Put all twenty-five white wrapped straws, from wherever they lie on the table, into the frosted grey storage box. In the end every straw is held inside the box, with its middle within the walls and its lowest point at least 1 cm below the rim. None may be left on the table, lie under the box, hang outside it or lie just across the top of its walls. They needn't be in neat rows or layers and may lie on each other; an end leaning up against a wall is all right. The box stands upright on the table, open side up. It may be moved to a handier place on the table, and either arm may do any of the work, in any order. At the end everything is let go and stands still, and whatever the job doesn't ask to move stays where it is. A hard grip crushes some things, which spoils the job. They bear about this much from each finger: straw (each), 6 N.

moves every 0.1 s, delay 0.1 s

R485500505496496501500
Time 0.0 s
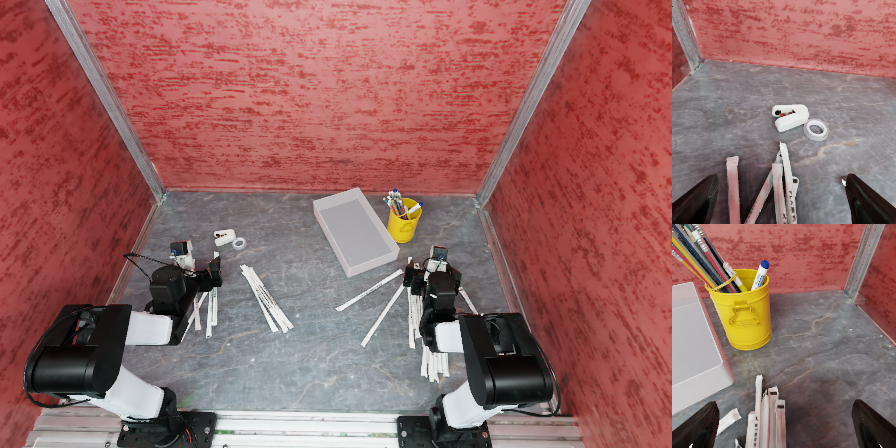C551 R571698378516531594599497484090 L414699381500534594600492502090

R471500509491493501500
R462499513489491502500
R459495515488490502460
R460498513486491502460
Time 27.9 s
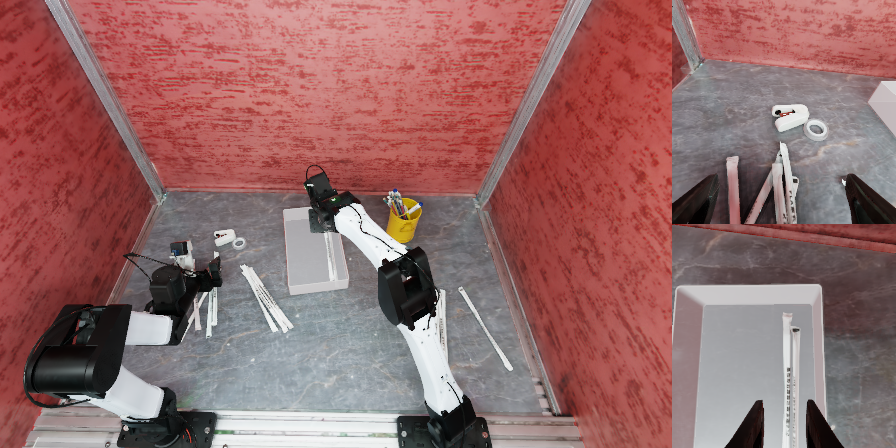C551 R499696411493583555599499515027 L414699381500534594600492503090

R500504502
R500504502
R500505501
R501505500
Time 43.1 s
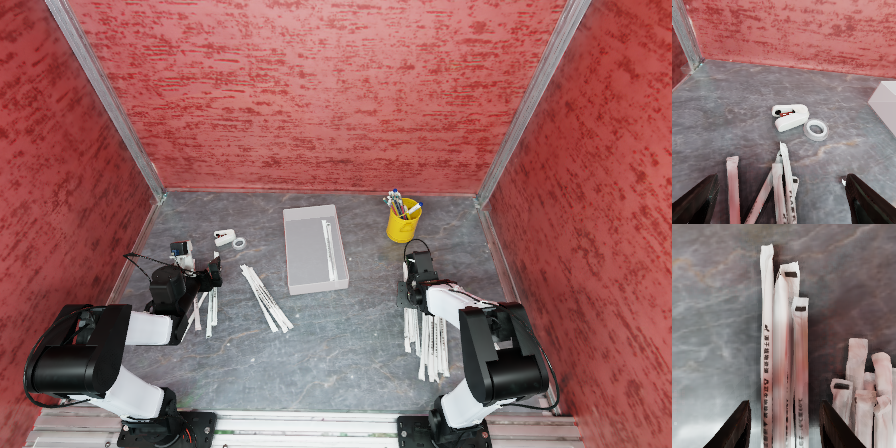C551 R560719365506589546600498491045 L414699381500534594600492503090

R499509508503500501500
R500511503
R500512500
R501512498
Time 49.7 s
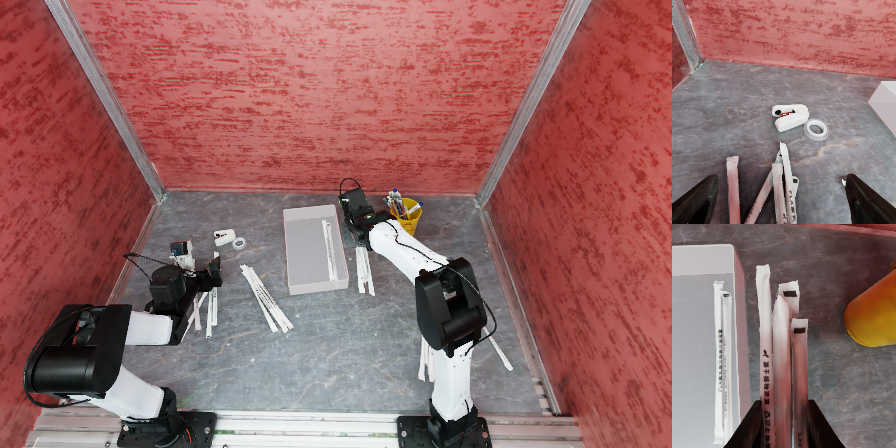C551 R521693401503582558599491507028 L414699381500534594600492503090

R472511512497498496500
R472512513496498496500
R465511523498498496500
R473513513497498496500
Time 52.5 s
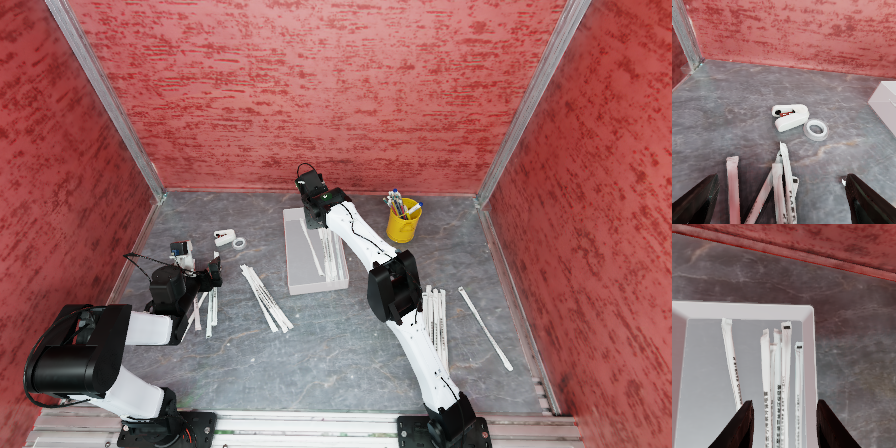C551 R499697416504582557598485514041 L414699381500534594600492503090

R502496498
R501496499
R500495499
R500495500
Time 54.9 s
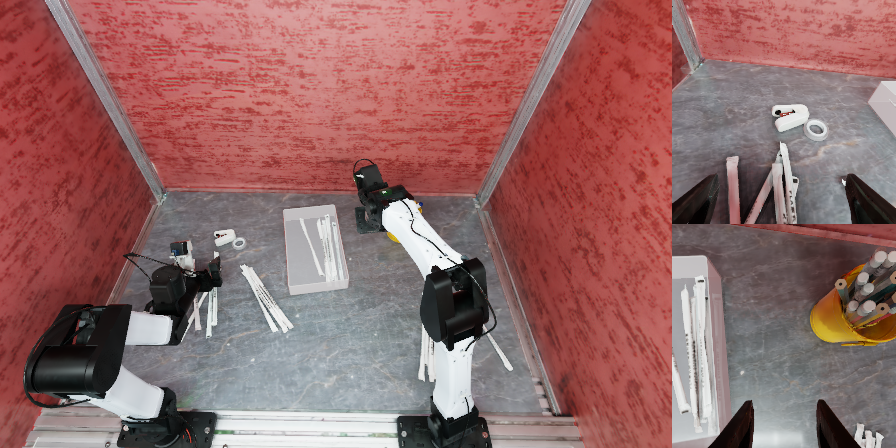C551 R538681396508586550599488504041 L414699381500534594600492503090

R550494456501503504500
R546500452501502504500
R542505450501502504500
R537510449501502504500
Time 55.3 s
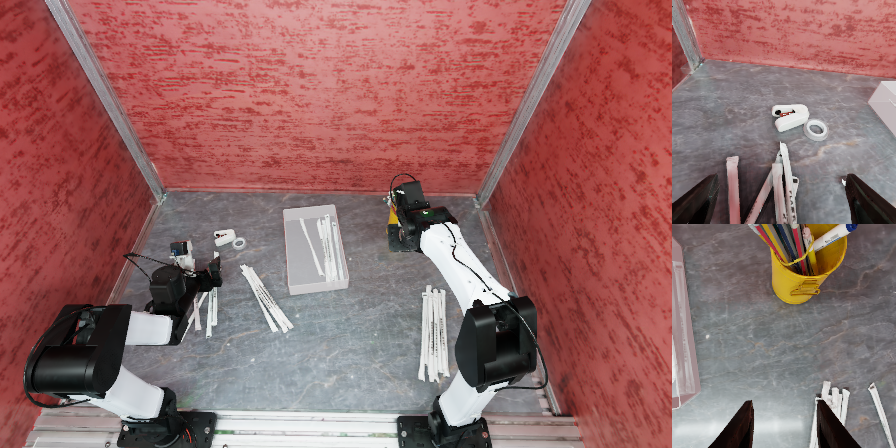C551 R555680378508587548600492499041 L414699381500534594600492503090

R533515450501502503500
R528520451501502503500
R524524452501502503500
R520527455501502503500
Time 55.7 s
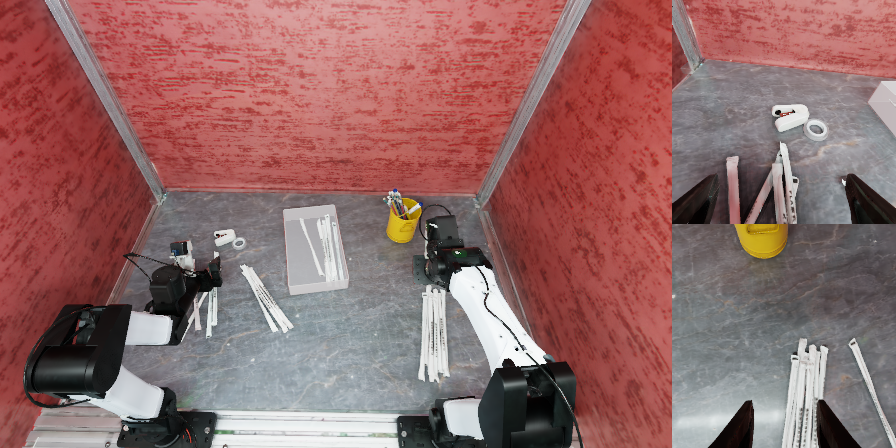C551 R566686358509588547600494493041 L414699381500534594600492503090

R516529459502501503500
R512529464502501503500
R509529469502501503500
R507526474502501503500
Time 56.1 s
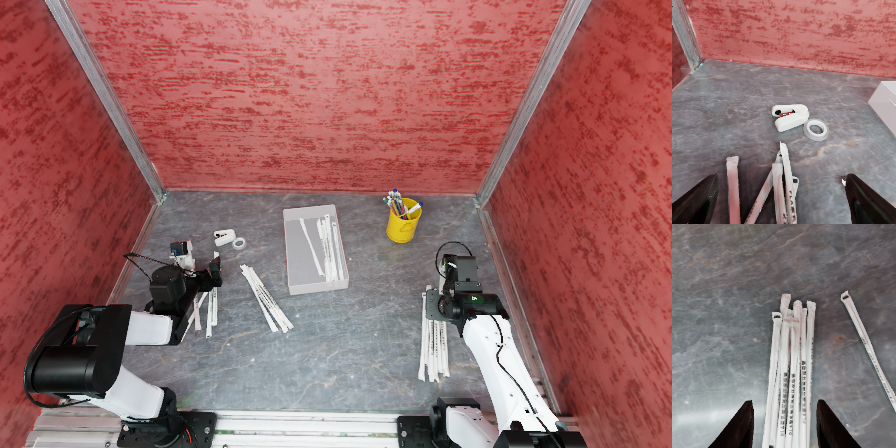C551 R571696342508588547599497489041 L414699381500534594600492503090

R505524479501500503500
R503520484501500502500
R501516490
R500511496
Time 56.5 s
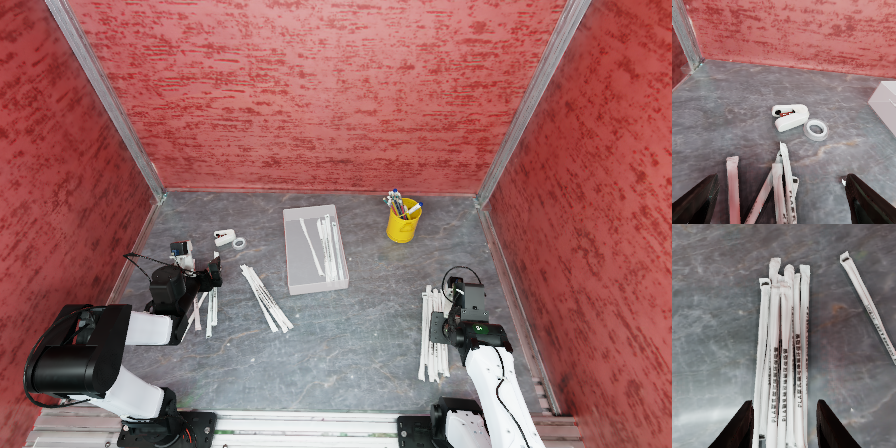C551 R573703334507588547599498488041 L414699381500534594600492503090

R501506500
R500503503
R500502504
R500502503
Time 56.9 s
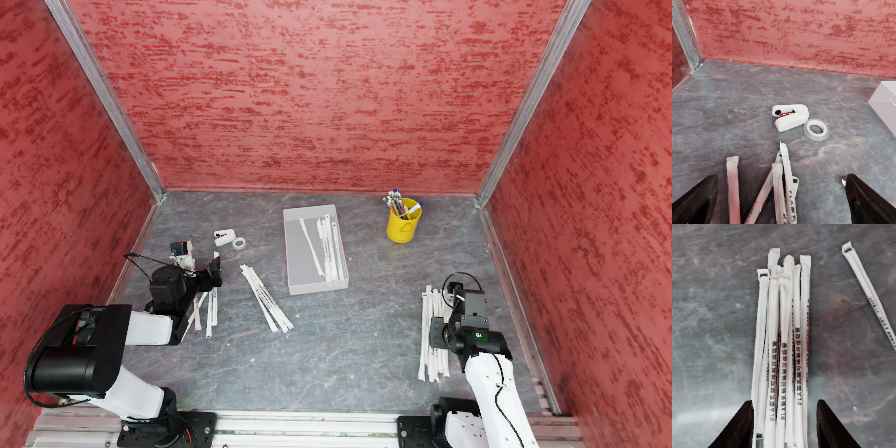C551 R573704333507588548599499488041 L414699381500534594600492503090

R500502503
R500502502
R500502502
R500502501
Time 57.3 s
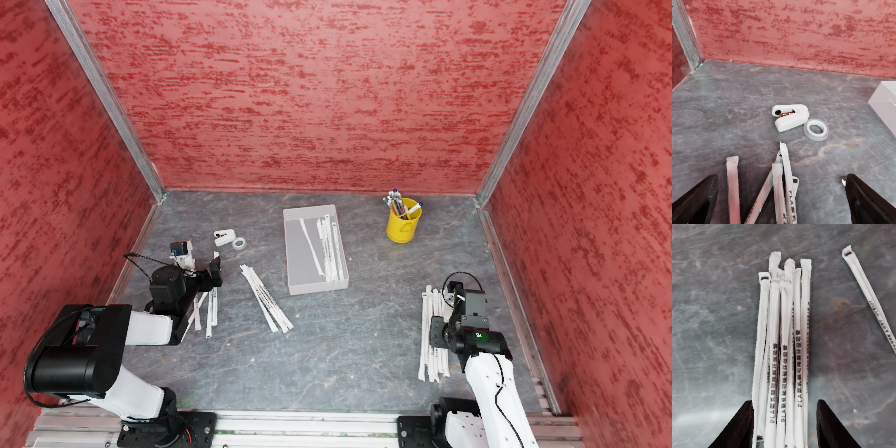C551 R573704334507587549599499488041 L414699381500534594600492503090

hold
hold
hold
hold
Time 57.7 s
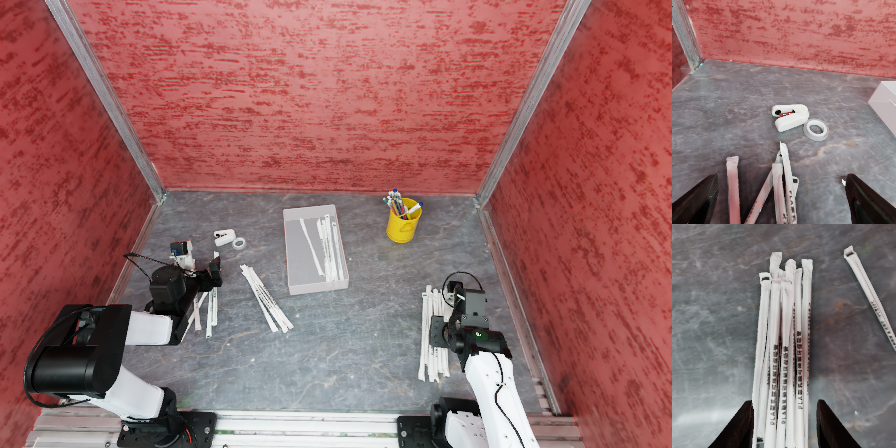C551 R573704334506587548599499489041 L414699381500534594600492503090

hold
hold
R499512508500501500540
R499525516500502500540
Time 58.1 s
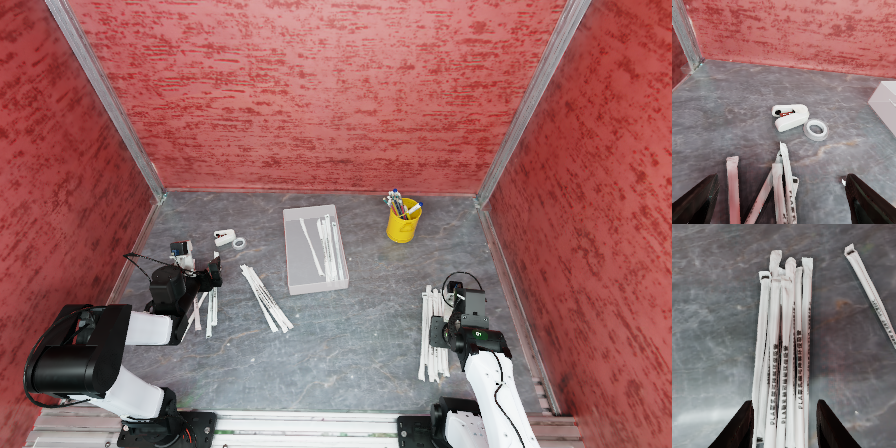C551 R573704334506587549599499489059 L414699381500534594600492503090

R499524517501502500522
R499527518
R500523520505502500500
R500519518506502499500
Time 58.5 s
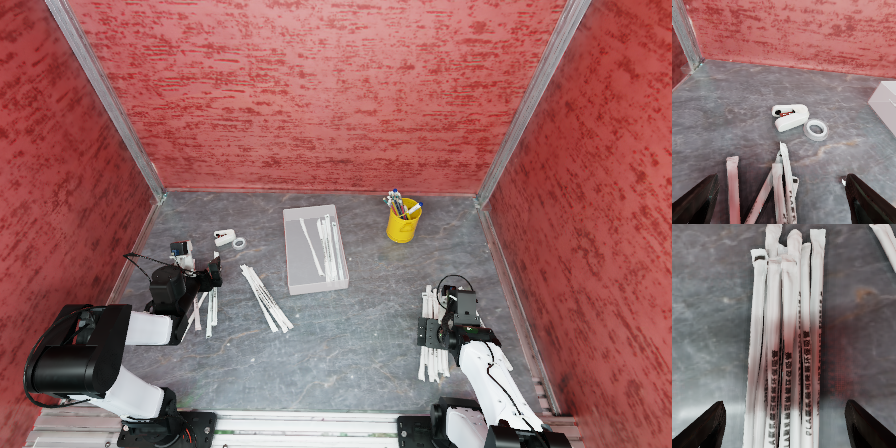C551 R572716337505590544599500488080 L414699381500534594600492503090

R501515514505502499500
R501507512506501499500
R501504511505501499500
R501504507504501499500
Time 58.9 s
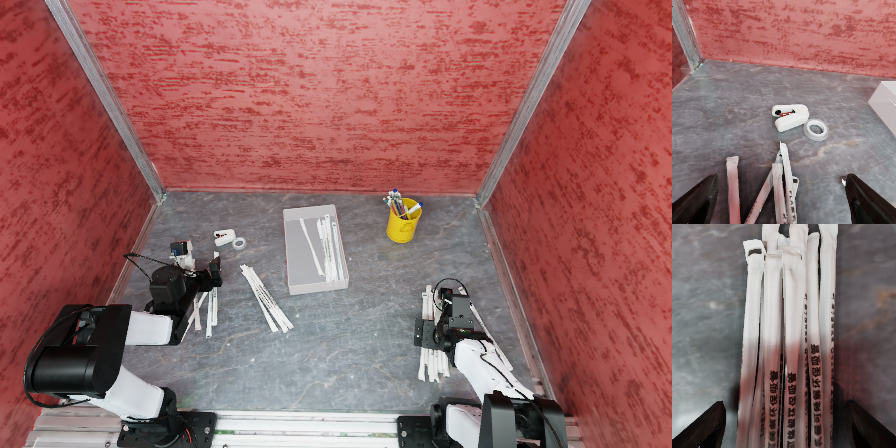C551 R572721339505589546599501488080 L414699381500534594600492503090

R501504505503501499500
R501505503
R500506501
R500506498
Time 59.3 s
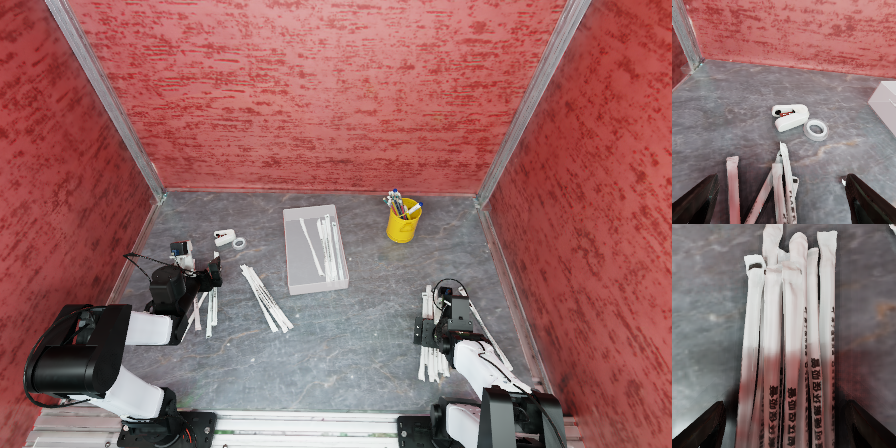C551 R573722341506586550599500488080 L414699381500534594600492503090

R500506496
R499506494497502500495
R499506494496501500495
R499506494496501500495
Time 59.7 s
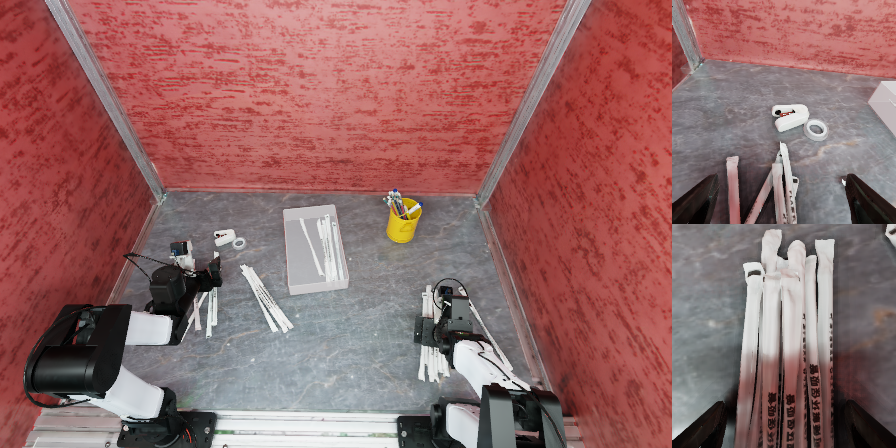C551 R573722341507586551599499487077 L414699381500534594600492503090

R499506494496501500495
R498506494497501501495
R498506494497500501495
R498506493496500501495
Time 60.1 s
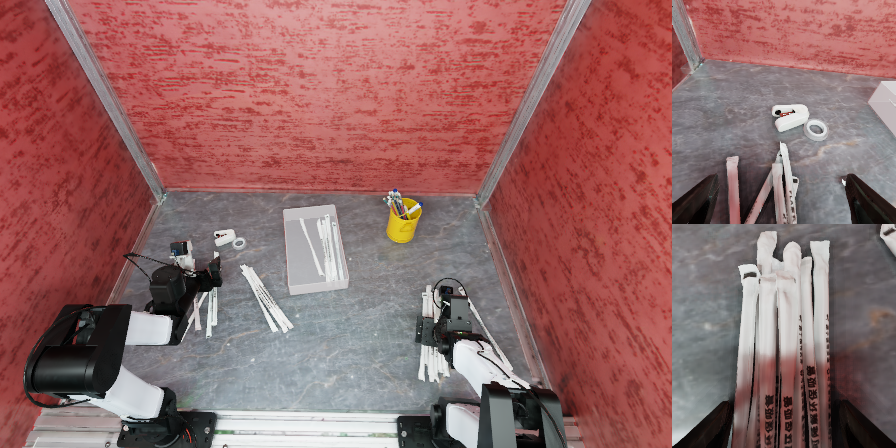C551 R574722342508586551599499486071 L414699381500534594600492503090

R498506493496500501495
R498505493496499501495
R498505494497499501495
R497505494497499501495
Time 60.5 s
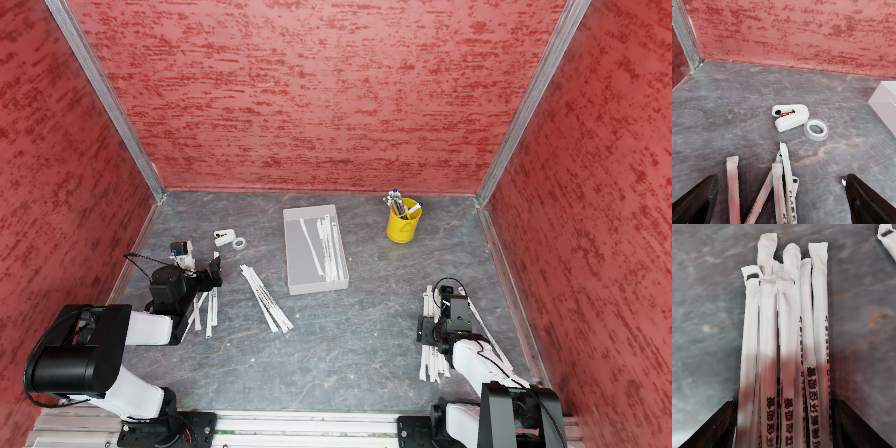C551 R574722342509586551599499485065 L414699381500534594600492503090

R498505494497499501495
R498505493497499501495
R497505493497499501495
R497505493497499501495
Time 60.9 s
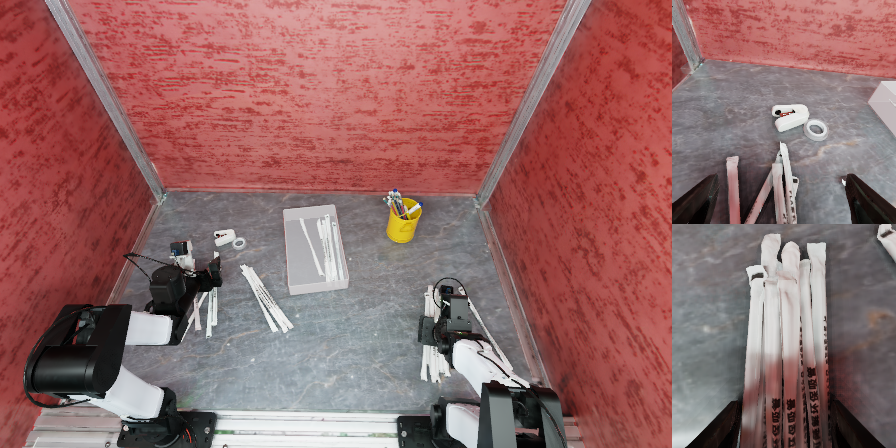C551 R574722342509585551599499485059 L414699381500534594600492503090

R498505493497499501495
R498505493497499501495
R497505494497499501495
R497505493497499501495
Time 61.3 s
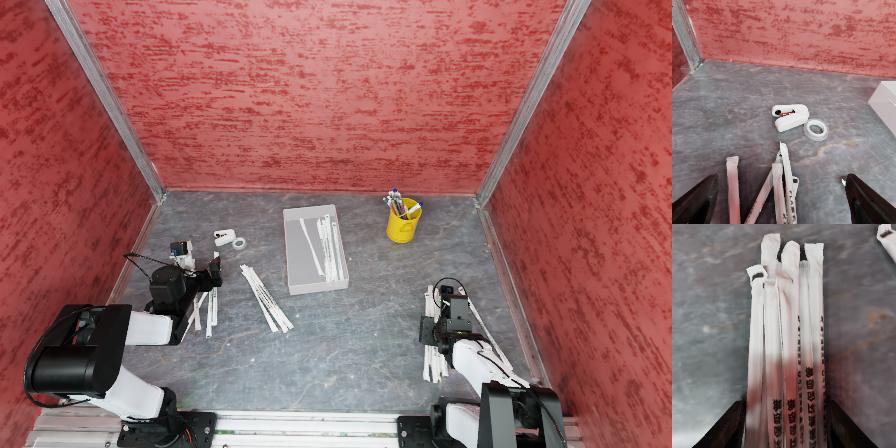C551 R574722342509585551599499485053 L414699381500534594600492503090

R497505493497499501495
R497505493496499501495
R497505493497499501495
R497505494497499501495
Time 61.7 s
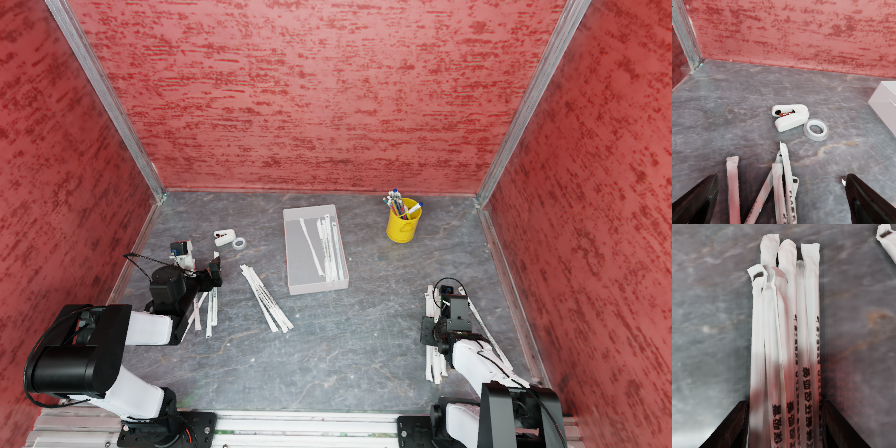C551 R574722342509585551599499485047 L414699381500534594600492503090

R497505494497499501495
R497505494497499501495
R497504494497499501495
R498504494497499501495
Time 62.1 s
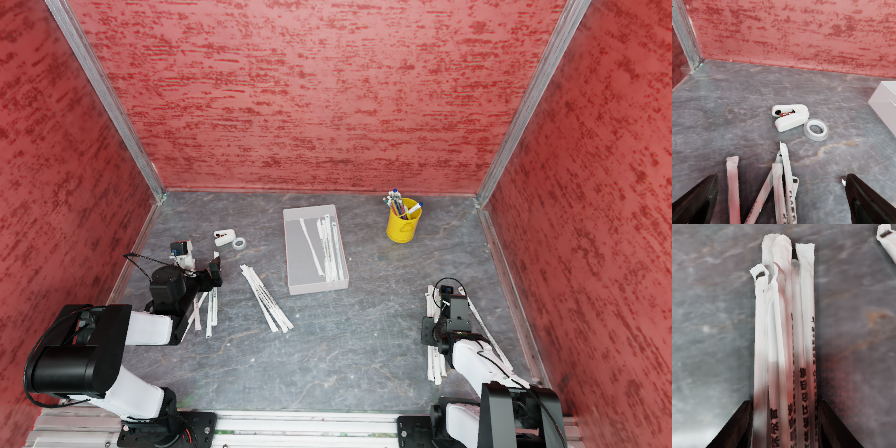C551 R574722342509585551599499485042 L414699381500534594600492503090

R498504494497499501495
R498505494497499501495
R498505494497499501495
R497504494497499501495
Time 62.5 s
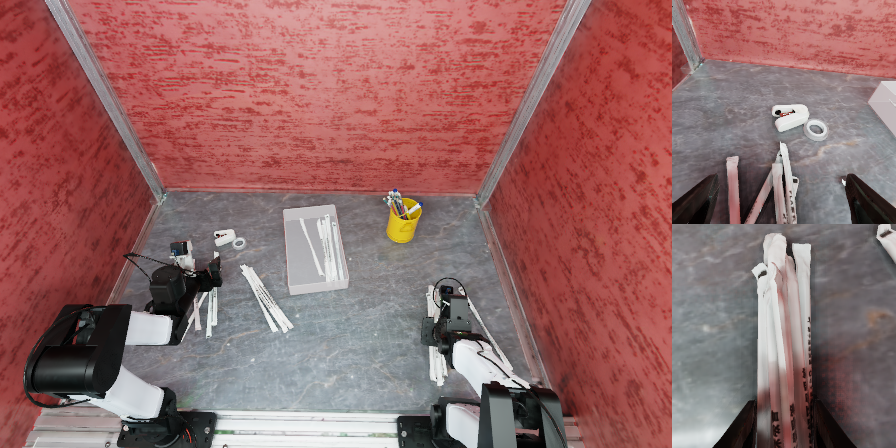C551 R574722342509586551599498485036 L414699381500534594600492503090

R497504495497499501495
R497504495497499502495
R498504495497499502495
R498503495498499502495
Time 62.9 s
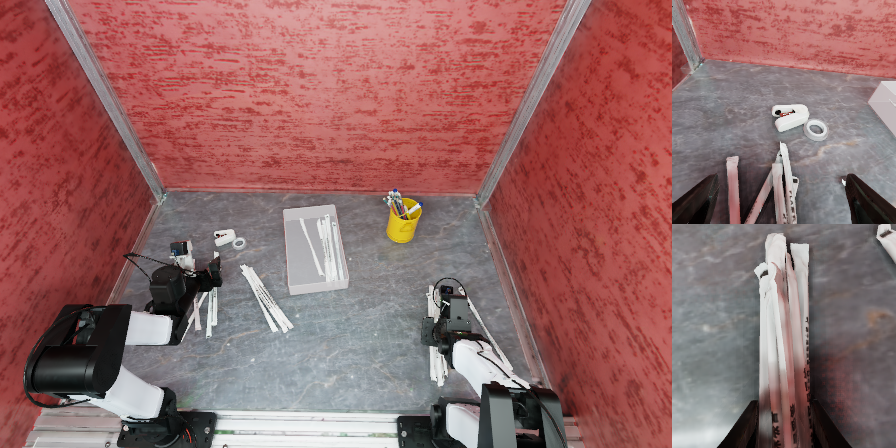C551 R574722342509586551599498485033 L414699381500534594600492503090

R498503495498499501509
R498497497500499501500
R498492498501499501500
R498486501504499501500
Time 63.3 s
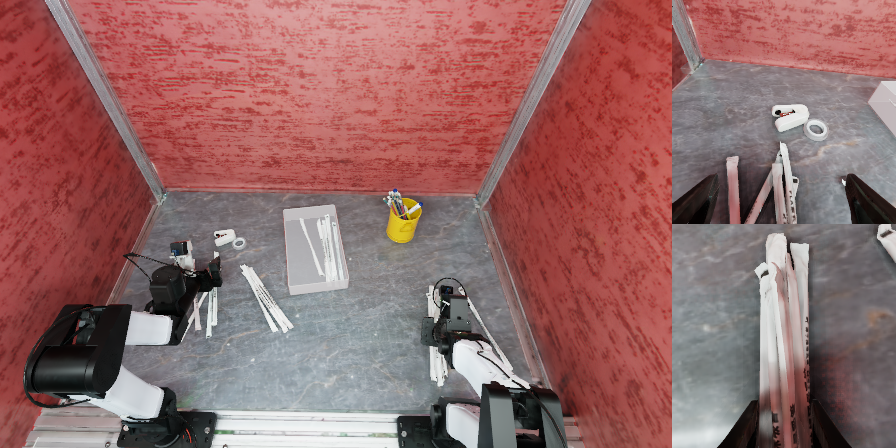C551 R573722341508586550599499486033 L414699381500534594600492503090

R500480505507500500500
R502465510509500499500
R503451514510501498500
R505452520511501498500
